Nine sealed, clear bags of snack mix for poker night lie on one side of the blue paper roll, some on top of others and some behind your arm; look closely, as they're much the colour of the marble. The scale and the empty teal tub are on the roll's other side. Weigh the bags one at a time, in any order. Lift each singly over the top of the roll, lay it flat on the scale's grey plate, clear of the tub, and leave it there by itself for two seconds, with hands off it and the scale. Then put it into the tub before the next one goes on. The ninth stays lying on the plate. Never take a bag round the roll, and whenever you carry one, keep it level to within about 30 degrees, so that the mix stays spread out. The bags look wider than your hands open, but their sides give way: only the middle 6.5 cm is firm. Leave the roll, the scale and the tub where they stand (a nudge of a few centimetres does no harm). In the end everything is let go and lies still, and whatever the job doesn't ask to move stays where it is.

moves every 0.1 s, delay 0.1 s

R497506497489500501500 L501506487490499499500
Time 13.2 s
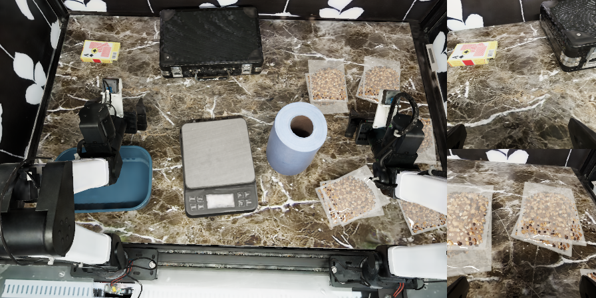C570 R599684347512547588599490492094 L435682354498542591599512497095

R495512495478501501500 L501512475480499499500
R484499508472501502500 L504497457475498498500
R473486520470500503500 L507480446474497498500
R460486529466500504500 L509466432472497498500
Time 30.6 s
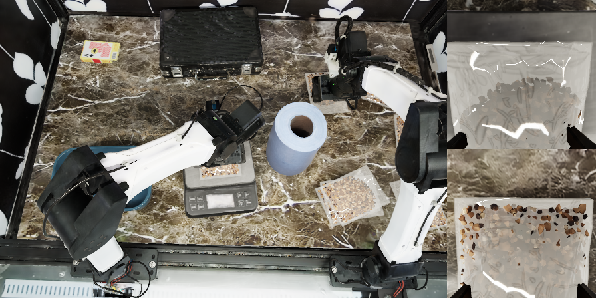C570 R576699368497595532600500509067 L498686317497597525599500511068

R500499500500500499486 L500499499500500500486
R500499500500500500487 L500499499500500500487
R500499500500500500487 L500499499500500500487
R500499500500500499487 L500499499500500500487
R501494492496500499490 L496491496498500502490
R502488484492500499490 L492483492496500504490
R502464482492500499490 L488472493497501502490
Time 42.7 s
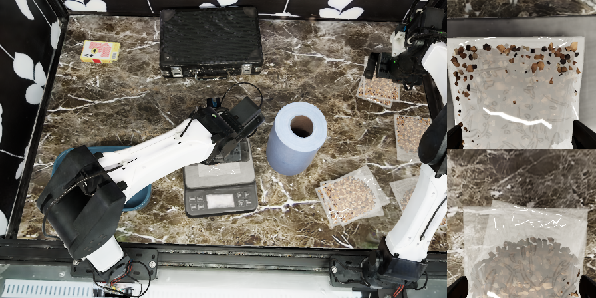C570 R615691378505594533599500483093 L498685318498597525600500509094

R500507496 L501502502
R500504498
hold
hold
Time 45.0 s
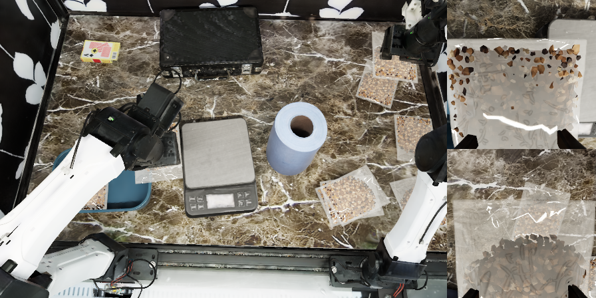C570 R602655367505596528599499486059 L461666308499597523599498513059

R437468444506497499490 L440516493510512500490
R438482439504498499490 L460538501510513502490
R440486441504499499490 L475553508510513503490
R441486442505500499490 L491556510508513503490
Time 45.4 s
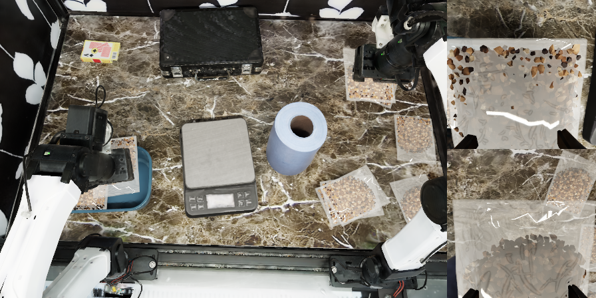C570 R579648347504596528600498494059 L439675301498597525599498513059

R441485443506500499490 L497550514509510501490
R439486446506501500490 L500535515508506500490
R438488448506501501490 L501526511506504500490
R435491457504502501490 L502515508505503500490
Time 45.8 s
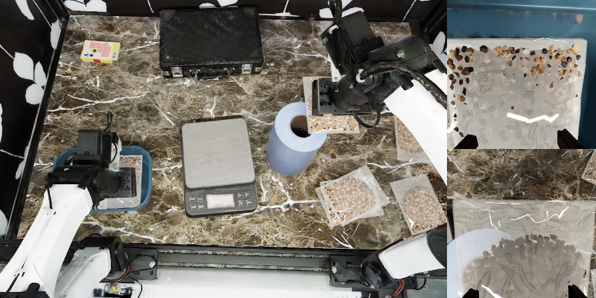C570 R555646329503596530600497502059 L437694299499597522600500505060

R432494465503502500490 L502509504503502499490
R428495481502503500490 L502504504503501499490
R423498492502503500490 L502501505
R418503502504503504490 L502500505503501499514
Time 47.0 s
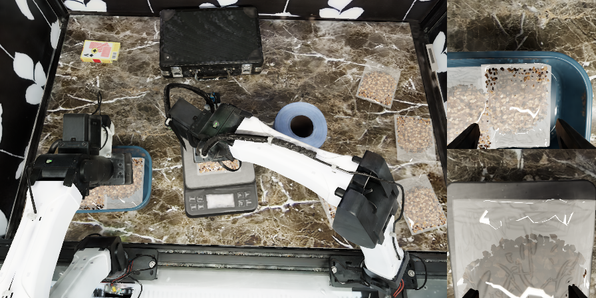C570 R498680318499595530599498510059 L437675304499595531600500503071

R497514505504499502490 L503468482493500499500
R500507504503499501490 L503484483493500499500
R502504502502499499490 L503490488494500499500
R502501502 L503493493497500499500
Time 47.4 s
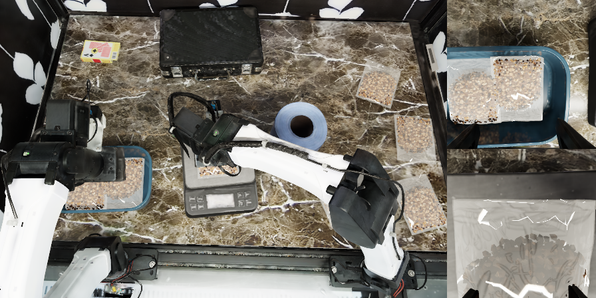C570 R498687318497595531600500510059 L437665301499596527600500503071

R502499502 L502493497
R502499502 L502494498
R502499502 L502494499
R502499502 L503493500
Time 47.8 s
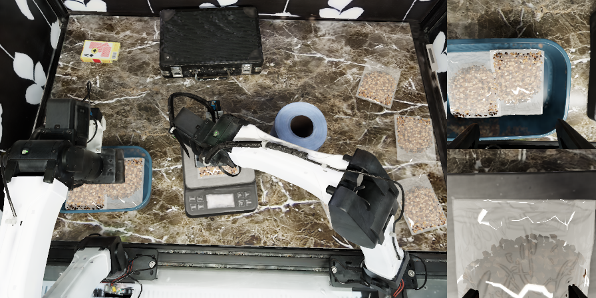C570 R498687318497595531600500510059 L437664300499597524600500503071

R502499502 L503493501
R502499502 L502494501
R502499501 L502497500
L501499500
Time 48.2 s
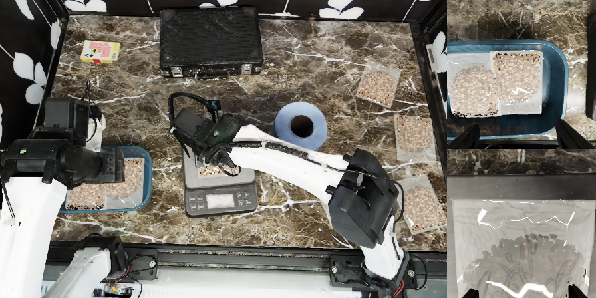C570 R498687318498595532599499510059 L438663300499597524600500503071

hold
hold
hold
R501500500500500500536
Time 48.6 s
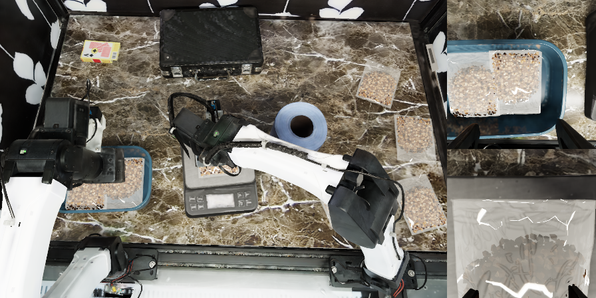C570 R498687319498595532599499511059 L438663300500597524600500503071

R501501500500500500536
R505493497499500498523
R509486494498500497500
R512465492498500496500
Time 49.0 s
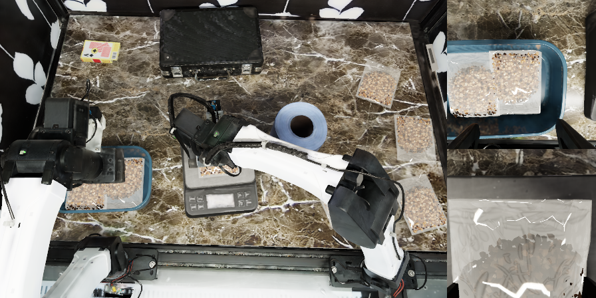C570 R499687319499595532599498511093 L438663300500597525600500503071

R515444490498500496500
R510419493500501500500
R507403495502502503500
R511403499502503505500 L505500505501499501524
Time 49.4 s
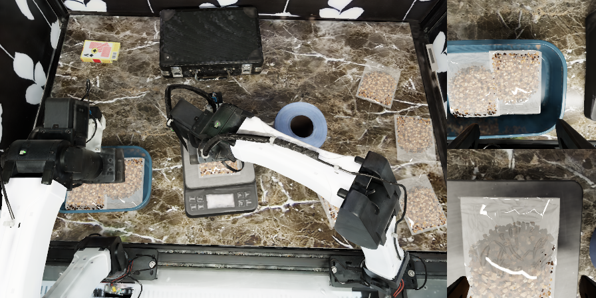C570 R500673318501595531599495511093 L438663300500597525600500503071

R518412501501504504500 L511500510503498503524
R537435513501506504500 L533501519504497503513
R550455527501507505500 L550504528504495502500
R568481535499508501500 L568507533503492501500
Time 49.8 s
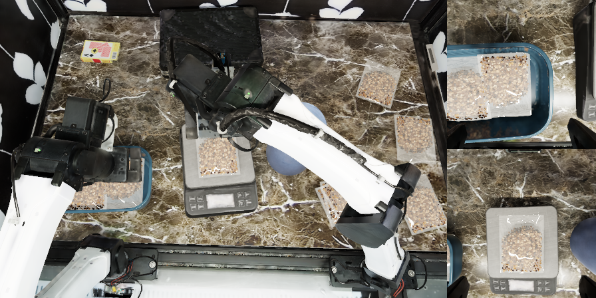C570 R503644322493592538600505508093 L446663302500597525600500498094

R574485536499507502500 L576508535503488499500
R573485532499505502500 L580508533503486499500
R570486530499503503500 L580509532503486499500
R568490531498503503500 L570509528503486500500
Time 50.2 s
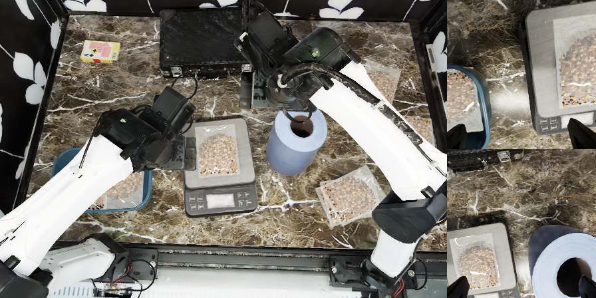C570 R530642334502593536600500494093 L474666309501597523600500498094

R568493531497502502500 L560509524502488501500
R566494535499502503500 L540507518502489501500
R565494536500502504500 L527506514501491502500
R564498541503502504500 L512506508501492503500
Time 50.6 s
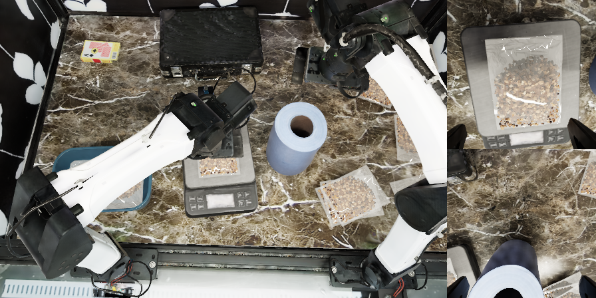C570 R557642345507595532599498485093 L495668315501597524600497505094

R562502547505502504500 L506506506501494503500
R559517552507502504500 L499506502500496504500
R556529555508502504500 L497506502500498505500
R552543549507502503500 L496506502500499505500
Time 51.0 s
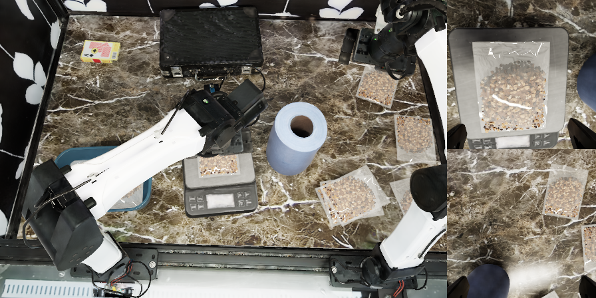C570 R582645357510594533597499476093 L499668316502597525599496510094

R548553545507502503500 L495507502500499505500
R544559539505502503500 L494507501500499505500
R544559537504502503500 L494507501499499505500
R538551532503503503500 L495507500499499505500
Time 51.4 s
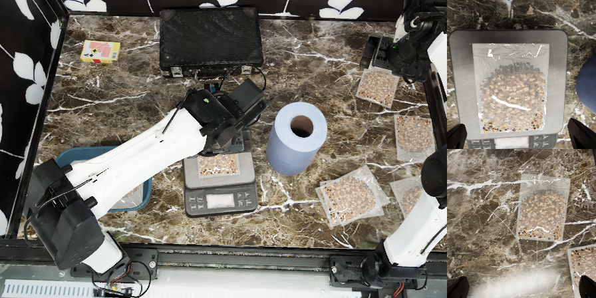C570 R601664365512594531595498469093 L499668317501597525599496511094

R532544526502503503500 L496505500499500504500
R520531518502503503500 L498501500
R512522514502502503500
R505514510502501503500
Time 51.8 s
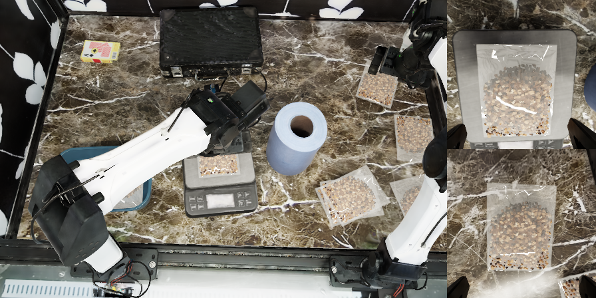C570 R613678369514595528593497464093 L498669317497597525599500511094

R502511508502501504500
R500508506501500504500
R500507505501500504500
R499506505501500504500
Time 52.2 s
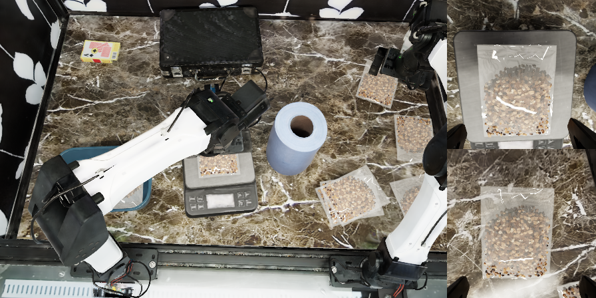C570 R615680370515595529593497463093 L498669317497597525599500511094

R498505506501500504500
R498504506501500504500
R498504506502500504500
R498502506502500503500
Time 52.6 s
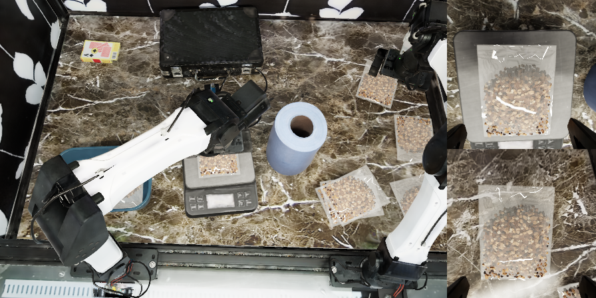C570 R615682370514595528593497463093 L498669317497597525599500511094

R499498506503500502500
R499497504
R499498503
R500498501
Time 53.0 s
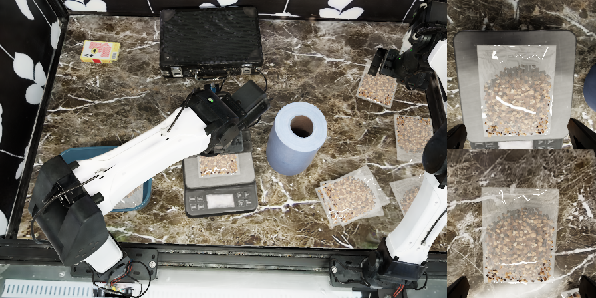C570 R614682371512595529593500463093 L498669317497597525599500511094

hold
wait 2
R502505510502500499500 L505507506503500497500
R504510520503501499500 L510514513505500494500
R504527525504501499500 L507531512504500495500
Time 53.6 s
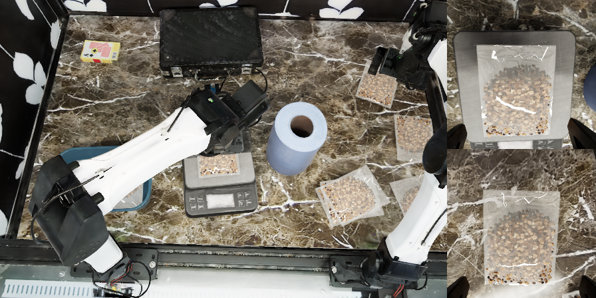C570 R615682373512594531593500463093 L499669318498597526599499511094

R504542523503501499500 L503544509502501497500
R501545510500501500500 L498544503500501500500
R499541501498501500500 L496537501499501501500
R498529495497501501500 L496524501499500501500
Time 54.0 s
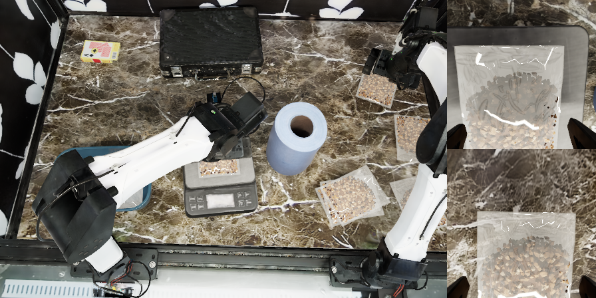C570 R616693378513594532593500463093 L499681318499596526599498510094

R498519494497501501500 L495516500498500501500
R498512495 L495511500
R498511495 L494510499
R498511494 L494509499
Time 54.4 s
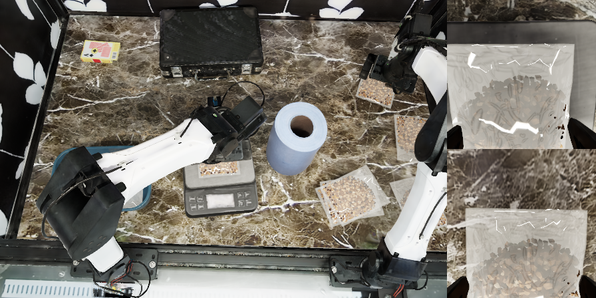C570 R616697378512594532593500463093 L499684318498597526599499510094

R498511494 L494509498
R498511494497501500500 L494509498
R498511494497501500500 L495509498
R498509494 L496507499
R498506496 L499504500
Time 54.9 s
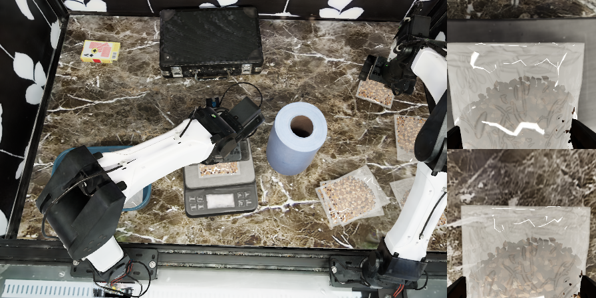C570 R616698377512594530593500462093 L498685318497597525599500511094

R499502499 L500502500
hold
hold
hold
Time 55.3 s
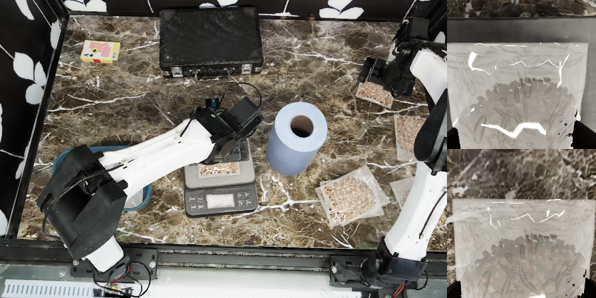C570 R616700376512595529592500462093 L498686318498597525599500510094

hold
hold
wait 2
R500499501500500500460 L499500499500500500460
R500499501500500500460 L499500499500500500460
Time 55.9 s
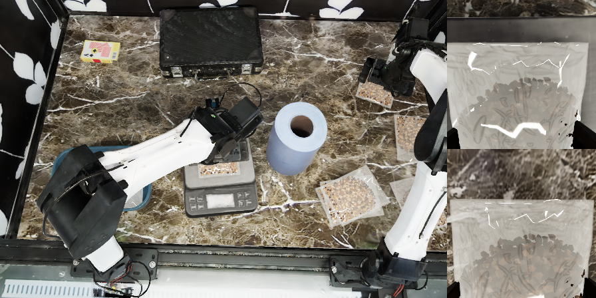C570 R616700376513595529592499462084 L498686318498597524599500510085

R500499501500500500471 L500499500500500500471
R500498501500500500486 L500499500501500500486
R500498501501500500487 L500499500501500500487
R500498500500500500487 L499499500500500500487
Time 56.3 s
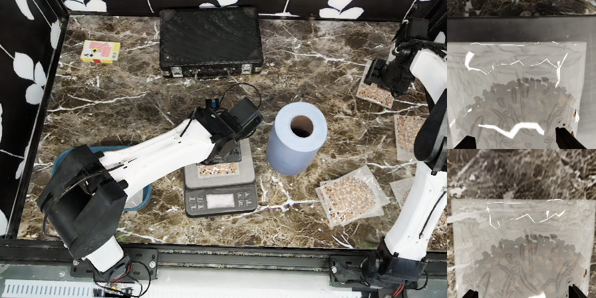C570 R616700376513595529592499462059 L498686318498597524599500510059

R500499500500500500487 L500499500500500500487
R499493492497500501490 L496492496499500502490
R498487484493500501490 L492485492497500504490
R495464481492500502490 L489473493498500502490
R494441481493500501490 L486462494499501500490
R488417480496499501490 L470458494502501497490
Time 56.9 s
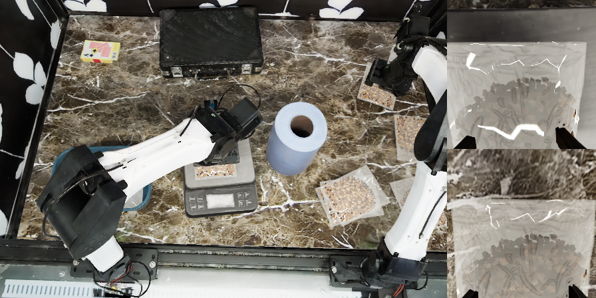C570 R615696373512597523592498462059 L495685316494598521599504510059

R482402476498497501490 L454457492504502494490
R473394468499495500490 L435467485503503495490
R468393463499494500490 L425479477500504497490
R458405460503493499490 L425487476499506498490
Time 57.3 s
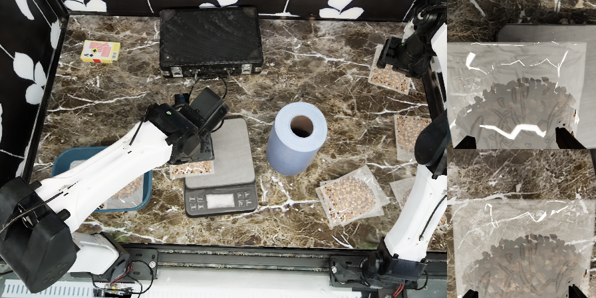C570 R611671372511597524593498464059 L478675314498597524599499512059

R452418459506494498490 L428491477499508497490
R441445448505494499490 L431493481502510496490
R435463444506494499490 L432496483504512496490
R434482435503494499490 L431500487506513498490
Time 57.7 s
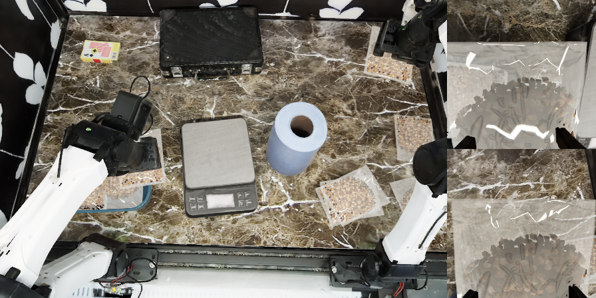C570 R594649361510595530596498473059 L450674308500597523599497516059

R436487437503494499490 L430504491507514500490
R438488439504495500490 L432511495508516503490
R440489440504496500490 L435516501509517506490
R439489441505496500490 L455523505508517506490
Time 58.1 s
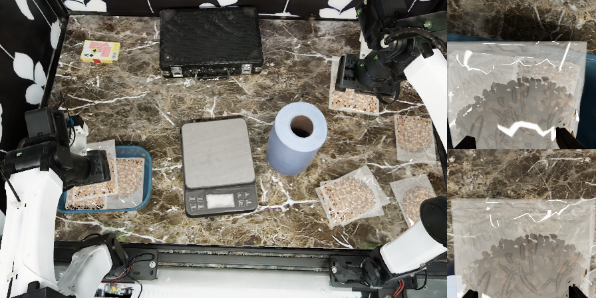C570 R569647340508596528599496484059 L424678301499597523598497518060

R438490442505497501490 L471529509507515506490
R433494450503497501490 L490525509505513504490
R431496458502498501490 L497518509505509502490
R427499473501499501490 L498508509505505501490
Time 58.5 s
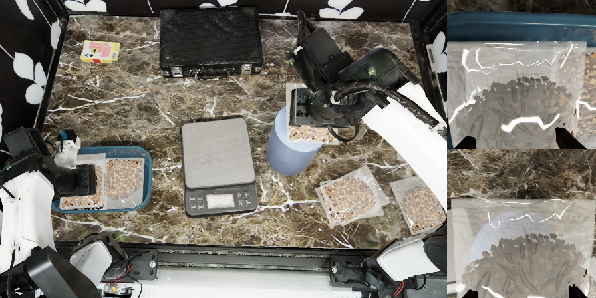C570 R544645323504595532600497496059 L416690298499598522600499507059

R423501486501499500490 L499504508504503500490
R417506498503499503490 L500500508504502500490
R412508503505498506490 L500499507504501499490
R424525505505498507490 L500499506503501499517
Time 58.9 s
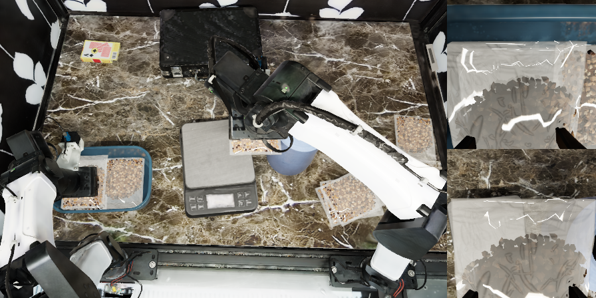C570 R513648319499594533600500503059 L416692298499597522600499505059

R435541506506498508490 L500499506503501499517
R464559505504498505490 L500489506503501499512
R479569507504497504490 L500479506503501500500
R492564505503497502490 L500453506503501500500
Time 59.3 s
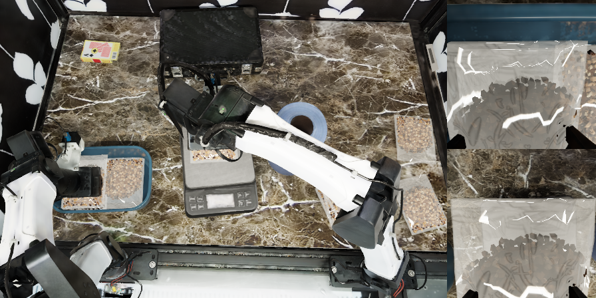C570 R496665319495594533600503507059 L416692298500598522600499504075

R496548504503497502490 L499429507504501500500
R496526504503497503490 L500420506504501500500
R499519503502498501490 L504426499
R503513501501498499490 L509450491498500496500
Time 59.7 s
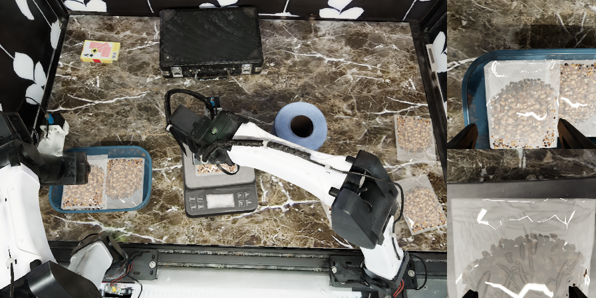C570 R497684318497595532600500508059 L413672303497596528600502504075

R505511499500498498490 L510466489497500496500
R505508499500498498490 L510481490497500496500
R505505499 L507486494498500497500
R504503500 L505489498
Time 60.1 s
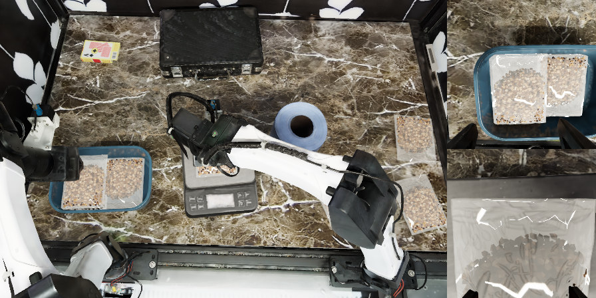C570 R497686318497595532600500508059 L415663300499597525600500504075

R504503500 L503490501
R505503500 L502491502
R505503499 L501491503
R504502499 L501490504
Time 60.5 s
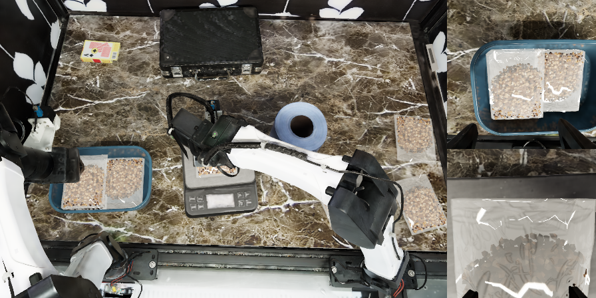C570 R497687318497595532600500509059 L415662299500597523600499504075

R502499500 L500490504
R502498500 L501492504
R502498500 L501496502
R501498500 L502499500
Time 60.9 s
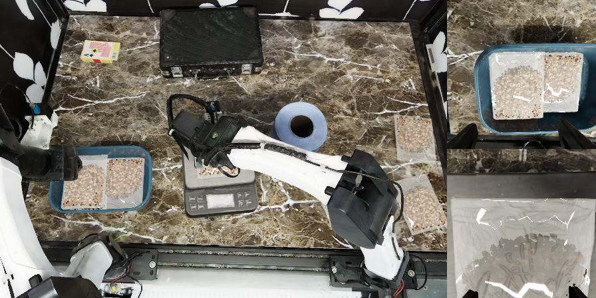C570 R497687318498595532599499510059 L415660300500597525600499504075

R501498500
R502498500
R501498499
R501499499
R501498499
R502499500
R502499500
hold
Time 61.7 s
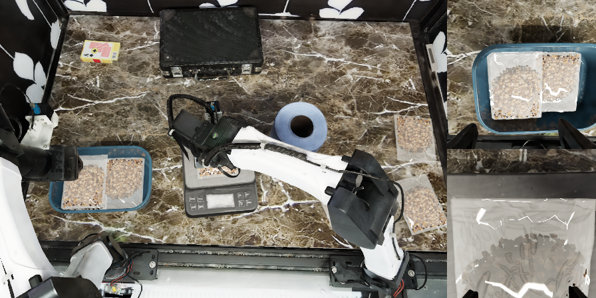C570 R497687318497595532599499510059 L415660300501597525600498504075

hold
hold
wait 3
R500499500500500499536
R500500500500500500536
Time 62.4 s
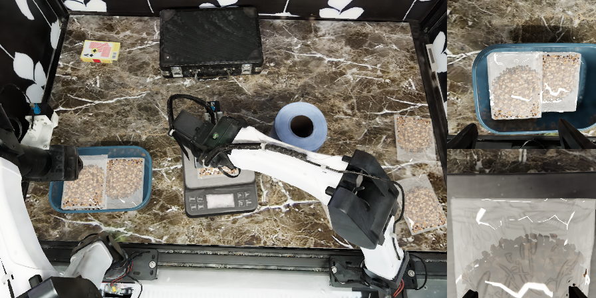C570 R498687318498595532599499510065 L415660300501597525600498504075

R504493498499500498523
R508486495498500497500
R511465493498500497500
R511445492498500498500
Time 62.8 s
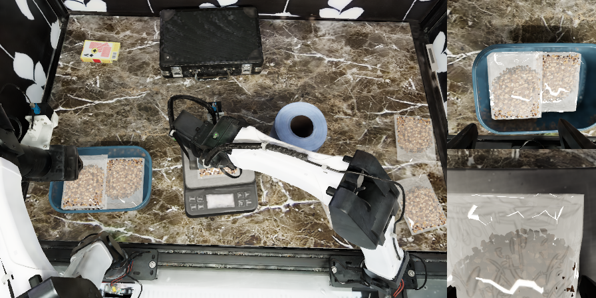C570 R500686317501595531599495510093 L415660300501597525600498504075

R506421496501500501500 L504501502500500502520
R503410497501501503500 L508501504500499503520
R510413497501501503500 L526503509500498505511
R518422497499502502500 L540507513501496505500
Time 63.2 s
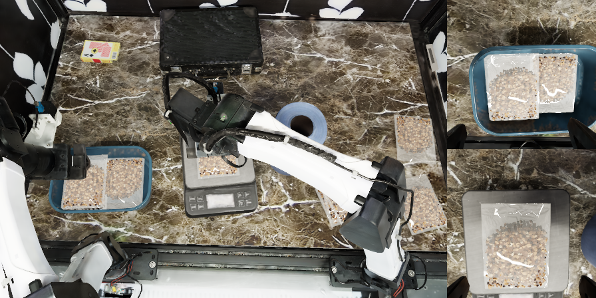C570 R499662318497594534599500510093 L418659301500597526600500502094

R537445500499502501500 L559512517501494504500
R549459507499503503500 L567515519501490502500
R568483509497503500500 L572516521501487500500
R574487509497502502500 L572517522501484499500
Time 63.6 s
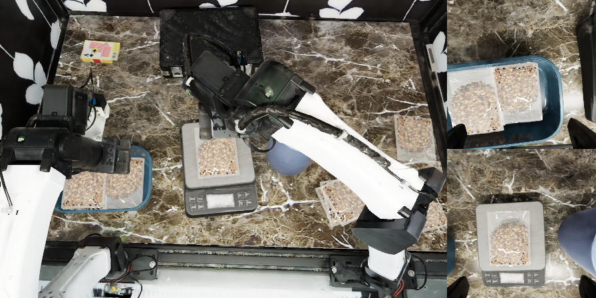C570 R511641319495593537600503506093 L442660306501596528600501493094

R576492505497500502500 L573517522500483499500
R573495504496499502500 L574513524502483499500
R570499505495498502500 L574510526503484500500
R569502506494497502500 L572510524502486500500
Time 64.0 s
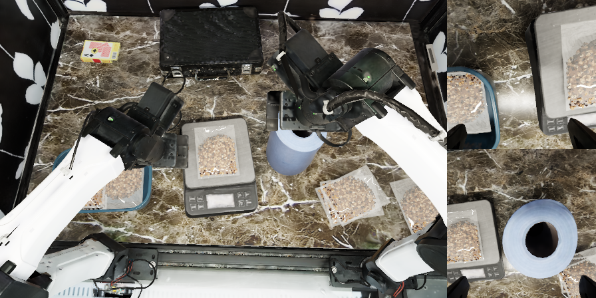C570 R541638320500594533600501499093 L470665310501597524600499497094

R569503508495496503500 L561511521502487501500
R568502509497495503500 L551510518502489502500
R568504512499495504500 L533509513502490503500
R567506516501494504500 L522508510501492503500
